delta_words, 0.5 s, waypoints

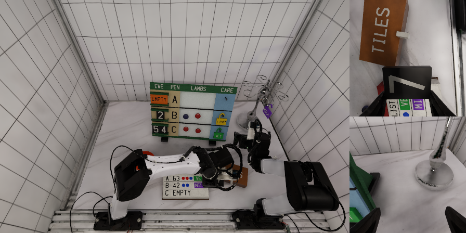R 372 774 529, 3 41 91, 100 4 -5, 94. L 170 781 294, 32 94 10, -11 14 -98, 59. Camera 885, 0 76 65, 100 1 0

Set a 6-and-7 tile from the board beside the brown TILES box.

R right 0 L right 42 down 72 near 39 tipnear 8 ccw 5 tipleft 4 close 11
